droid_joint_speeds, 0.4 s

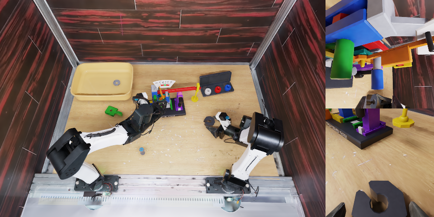R joints -21 108 24 33 -66 -47, 316 -261 23, 57 75 -32, 79 -61 -2, 72. L joints -48 88 44 25 -13 -74, 336 -3 180, 79 -52 -33, 6 -46 89, 30. Camera -137 -15 981, 49 2 -87, 2 -100 -1

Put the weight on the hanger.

[0.01, 0.00, 0.00, 0.01, 0.01, 0.02, 0.24, 0.00, 0.00, 0.00, 0.00, 0.00, 0.00, 0.68]
